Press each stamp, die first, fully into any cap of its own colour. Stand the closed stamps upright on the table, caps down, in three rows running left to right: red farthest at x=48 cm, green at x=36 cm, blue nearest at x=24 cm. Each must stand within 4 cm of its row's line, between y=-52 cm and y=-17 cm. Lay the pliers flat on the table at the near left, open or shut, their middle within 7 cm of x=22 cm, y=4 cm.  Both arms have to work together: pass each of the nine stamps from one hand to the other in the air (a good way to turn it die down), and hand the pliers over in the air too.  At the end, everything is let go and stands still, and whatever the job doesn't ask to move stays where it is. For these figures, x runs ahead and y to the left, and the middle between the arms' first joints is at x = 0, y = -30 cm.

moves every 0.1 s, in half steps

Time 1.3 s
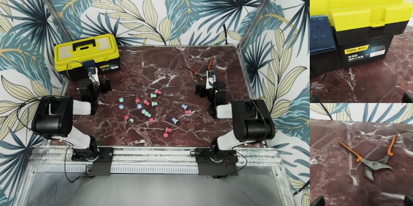C562 R567695387491538592600499510092 L421694394503536593600498498092

R506500511496504501460 L517498492496506503460
R509502525492506501460 L534496483491512505460
R516500542488510504472 L555490472485518508472
R522498556484514504492 L570482466483524510491
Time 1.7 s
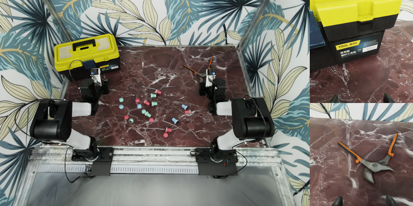C562 R567695391492542591600500509047 L427694391508540591600499492047

R528500557482518504495 L576484462480526513495
R529506553478520505500 L574490464478526513500
R531514548476520505500 L572492462476524513500
R531516548474520505500 L568492463476524515500
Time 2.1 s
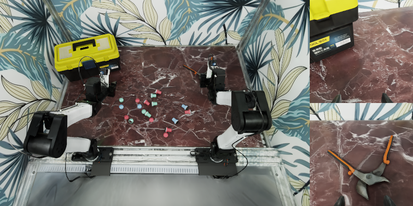C562 R570693401498549587600502502044 L440692385519550585597502477044

R533516548474522505500 L567490461476522515500
R533514548476522505500 L565488461476522515500
R532514546476522505500 L565488459476522515500
R532516544474522505500 L563488459476522515500
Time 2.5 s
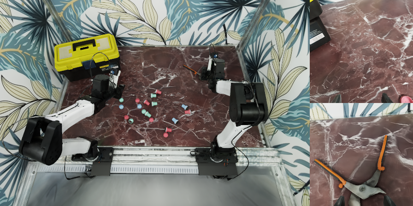C562 R574694410503557582600504493044 L452690379527561575593504463044

R532516544474522505500 L563486457478522515500
R532514544474522505500 L563486457478522515500
R532516542474522505500 L563486457478522517500
R532518542474522505500 L563488459478522517500
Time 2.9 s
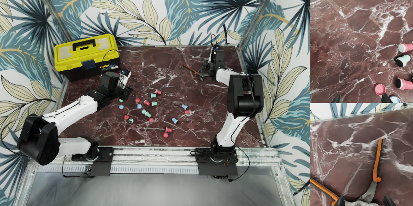C562 R577694419508565575599505485044 L464688373533569564586505450044

R532518540474522505500 L563492457476522517500
R534518540474520505500 L561496456474522516500
R533518538474520503500 L561494456474522516500
R531518534474520503500 L557494458476520515500
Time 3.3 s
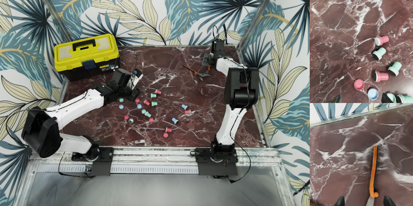C562 R580694428512572568597506477044 L475686367536578551578504438044

R525518519478518503500 L542496466481514511500
R522522511480516503500 L534498469483512508500
R521522507482514502500 L529496472485510508500
R522518513484514502500 L533492475487510506500
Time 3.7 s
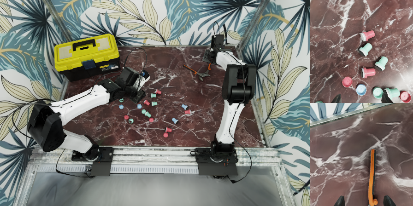C562 R582696432514577562596505471044 L480686363535584542573504432044

R520516513486512500500 L531490478488510504500
R517514508488510500500 L524492481490508503500
R515516506490510499500 L520494483490506503500
R515520504492510499500 L520492485492506501500
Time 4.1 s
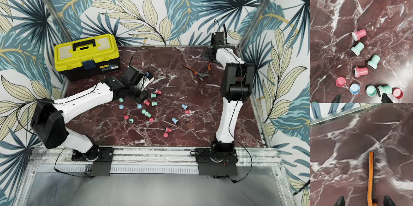C562 R583697434516580558595504469044 L484686361535586538570503429044

R517522506492510499500 L520490485492506501500
R517524508494508499500 L520490487492506501500
R515522508494508501500 L522490487492506501500
R515516506496508501500 L517492490494504501500
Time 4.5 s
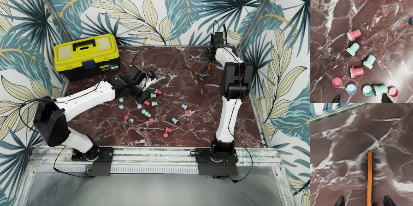C562 R584700435516581556594504467044 L486685360535587535569502427044

R513508504496508501500 L511494490
R510504503498506498500 L507494491
R510504503 L507492493
R510506503 L507492495
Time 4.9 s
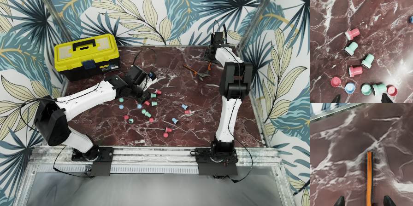C562 R584700436517582555594504466044 L486685360534588534568502427044

R510506503 L507492495
R508504503 L508492497
R508504501 L506496497
R506500499
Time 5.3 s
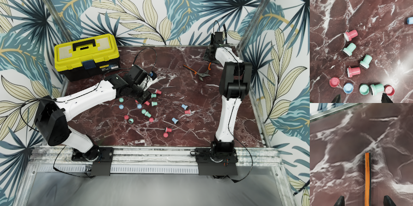C562 R585701436518582554593503464044 L487684359535588533568501427044

hold
hold
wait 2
R498512498498500500500
R499524494494500501500
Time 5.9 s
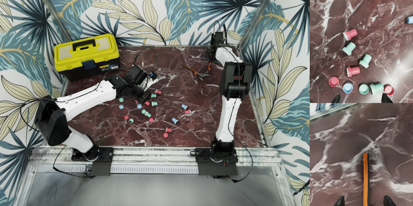C562 R586701436519582554593503464044 L487684359535588533568500427044

R501542490492500501500
R500552488488500502500
R502554486488500502500
R500554486488500502500
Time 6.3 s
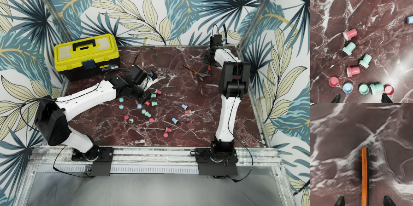C562 R586708435518585550593501464044 L487684359535588533568500427044

R500544488490500501500
R498538488492500501500
R499528490494500501500
R499522490
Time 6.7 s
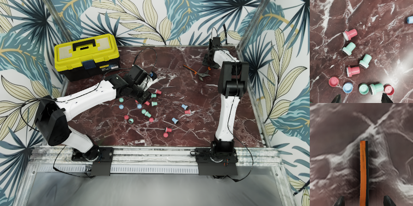C562 R586712434518586547593500463044 L487684359535588533568500427044

R499516492
R499514492
R499514492
R499514492
R499514492
R499514492
R499512494
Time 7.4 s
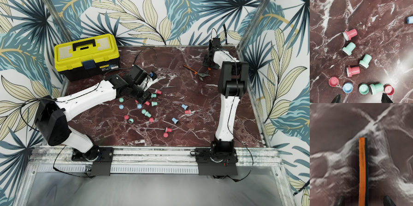C562 R586713433518587546593500463044 L487684359535588533568500427044

R500506498
R498502500500498500460
R498500500500498500460
R500500500500498500478
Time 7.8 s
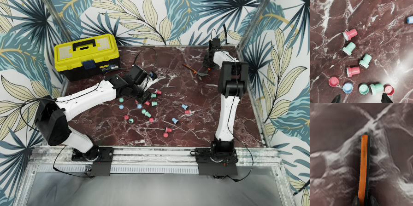C562 R586714433519587546593500463011 L487684359535588533568500427044

R498500498498498500490
R498500498498498500490
R498500498498498500490
R499470504504498501490
R499440510512498500490
R499436510512498500490
R499412510512498500490
R499388510512498500490
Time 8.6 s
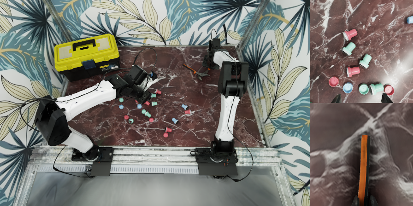C562 R586714432518587545593499463011 L487684359535588533568500427044

R480366505512490500490
R464348505516482500490
R467360508518484500490
R450378505518476502490
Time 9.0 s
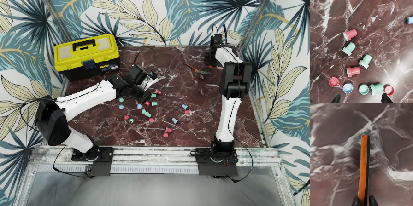C562 R585704430517588545594498467011 L487684359535588533568500427044

R429402497516468502490
R410418488512460502490
R403426481512456502490
R403426483515456504490
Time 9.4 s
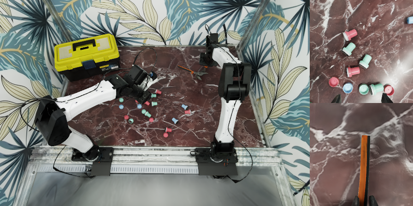C562 R574701426509589545599498483011 L487684359535588533568500427044

R407428484515456504490
R408424488517456504490
R406424490519454506490
R405426486519454506490
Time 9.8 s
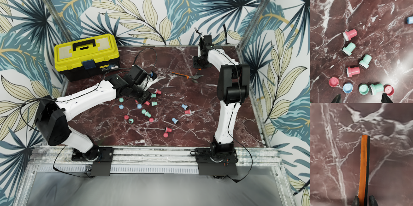C562 R563700421500589545600499503011 L487684359535588533568500427044

R403428485517454506490
R403430485517454506490
R403430483517454506490
R404432479515454508490
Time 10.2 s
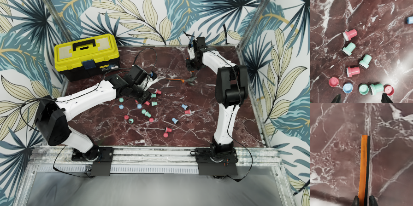C562 R550699417490589544597499524011 L487684359535588533568500427044

R404432479515456508490
R404432477515456508490
R403436473513454508490
R403436471511454509490
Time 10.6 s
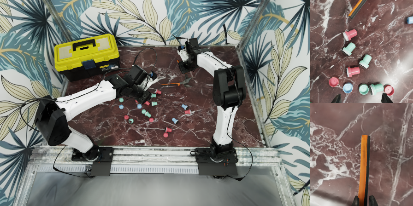C562 R538697413481589542590499543011 L487684359535588533568500427044

R405438468509454509490
R405438466509454509490
R405434466509454509490
R403430469509454509490 L510494499500502500500
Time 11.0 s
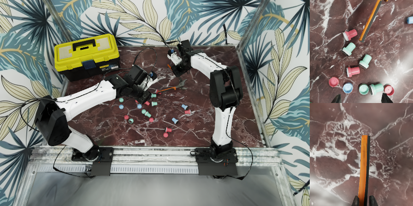C562 R527697407473590535579500561011 L487684359535588533568500427044

R408430474512456511490 L518488496500504500500
R425434484512466511490 L518486498
R435444482508470511490 L518484496500504500500
R444448485505474509490 L513488494498504502500
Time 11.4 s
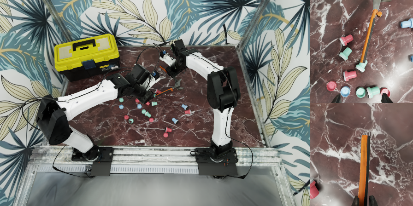C562 R518694404467589532569500572011 L491682359537587533566500425044

R444450485505476509490 L513490492
R446458485505478509490 L511492494496504503500
R449466485503480510490 L507494495
R456470486501482508490 L506500497
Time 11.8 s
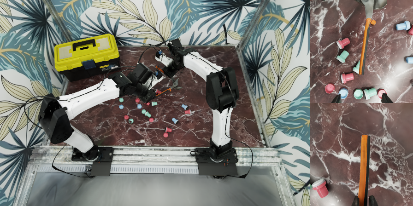C562 R513692402465589530563499577011 L493681359538587532564500424044

R458468489503482508490 L506506497
R458466491503484510490 L508510499
R456466490503484510490 L508512501498502502500
R458466491503486510490 L508506503
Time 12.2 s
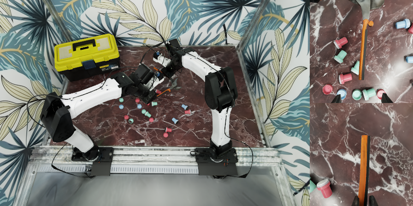C562 R511692401464589528560499580011 L494683358536588530564500423044

R465466493503488510490 L506500503
R471468494503490510490 L504496503
R473468496503492510490 L504494503
R475468497503492510490 L504496503
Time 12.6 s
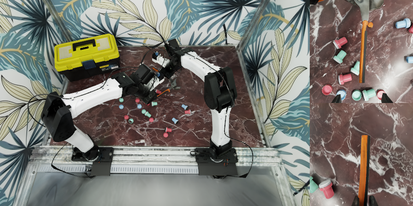C562 R510692401463589527558499581011 L494683358536588530564500423044

R475468497503492510490 L504496503
R477470497503494508490 L504496503
R484478498501496506490 L502496502
R492486497
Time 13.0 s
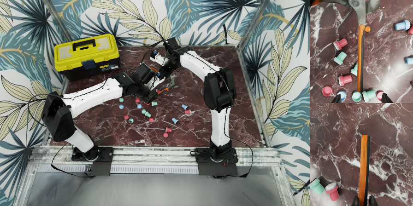C562 R507689400459587527556501583011 L495682359537588531564500423044

R500492498
R502496500
R502496502
R502496502
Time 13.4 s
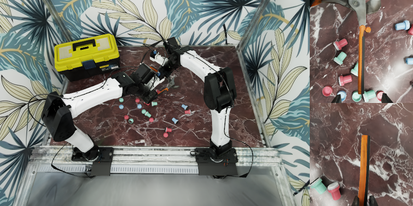C562 R507689400459587526555502583011 L495682359537588531564500423044

R503496504
R503496504
R502496502
R502496502
R502496502
R502496502
R502496502
R500498502 L507518505
R500500500 L512534513500504500500
L519552518
L521564519
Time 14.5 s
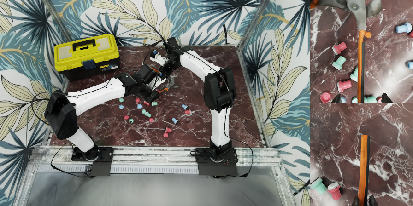C562 R507689400459587526555502583011 L497686361537587531563500422044

L514558514
L510544511
L503526506
L498516502
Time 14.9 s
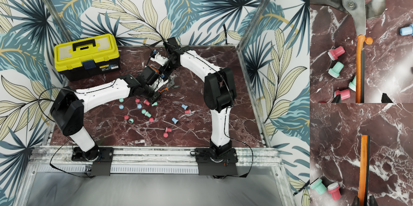C562 R506689400459587526555501583011 L500690363538587531563500422044

L494516499
L492520497
L491520495
R502502498 L489520495
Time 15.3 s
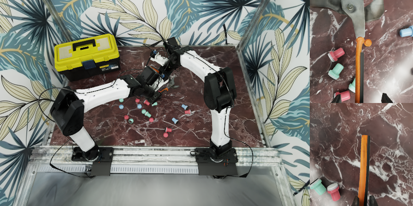C562 R506689400459587526555501583011 L500691363538587531562500422044

L491516495
L496510499
L498506500498502500460
L498504500500500500460
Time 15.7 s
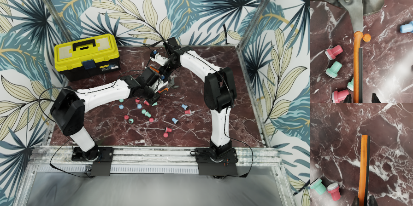C562 R507689400459587526555501583011 L499692362538588530562500421016

L498502500500500500479
L500502498500500500490
L498500498498500500490
L500500498498500500490
R500498500498498500534
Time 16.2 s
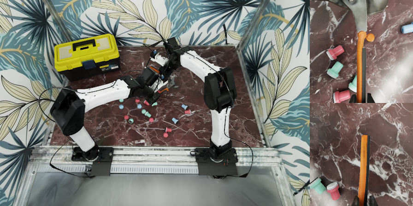C562 R507689400459587526556501583014 L499693362538588530562500422011

R500498500498498500534
R498498498498498500525
R500500498 L503490506
R509482493 L480488501508482497490
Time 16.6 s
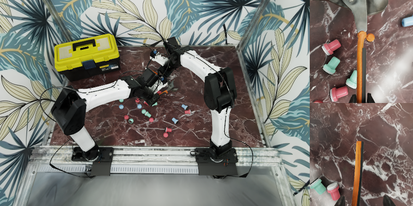C562 R507688400459587527556501583043 L498695361536589527562499421011

R518464485 L457494492508466497490
R537446489 L433494485507452495490
R550434497 L428480490511442494490
R542456500 L433470497515438492490
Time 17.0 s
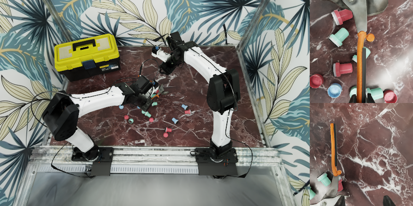C562 R510678400457586528556501583043 L487699355527591531576499435011

R532488498 L433474499517436492490
R515514488493498495500 L429482495515436494490
R506522487491496495500 L422488492514436496490
R505520489494496497500 L420488493514434496490
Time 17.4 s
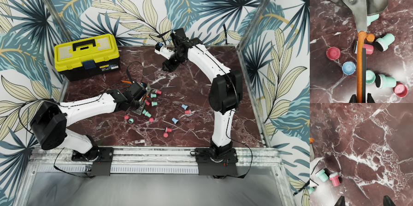C562 R513676400458586528556501583043 L476700351519590539591499458011

R505518491494496497500 L416490489514434498490
R503518494 L411492486512434500490
R503516496 L409494484510434503490
R504516497 L405496485510434503490
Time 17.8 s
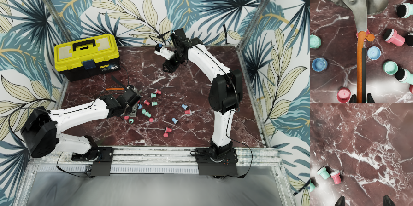C562 R513677399458587527555501584043 L465701347508590543599498485011

R502514500 L403498483511434505490
R502514500 L399500481511434507490
R502514500 L395500482511432509490
R502514500 L392500480509432509490
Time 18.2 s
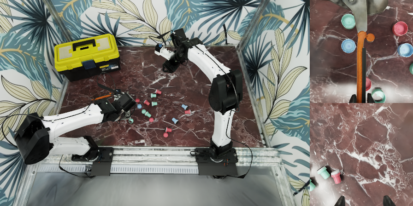C562 R513677399458587526555501584043 L454703343496590544599498513011

R500512500 L390500478510432511490
R492514487498502498500 L388502477510432513490
R484516474497502496500 L386506475508434513490
R479514464499502494500 L385514473508436515490
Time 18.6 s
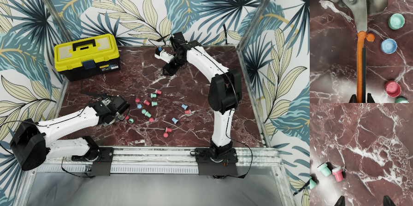C562 R513682396460589521554504584043 L442705339484590540590497543011

R471498464 L387520473506438515490
R469486466508504497500 L414526479506456517490
R476476471510506497500 L438528488506470515490
R476470475512508498500 L459528497508484515490
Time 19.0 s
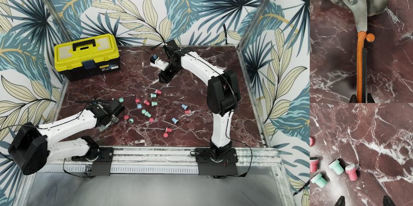C562 R508687388463591517553506585043 L433711335475590535580499560011

R476472473512508498500 L471530506510490515490
R478476471510508497500 L473530508510492515490
R476478471510508497500 L473530508510494515490
R476478473510508497500 L477522509510494513490
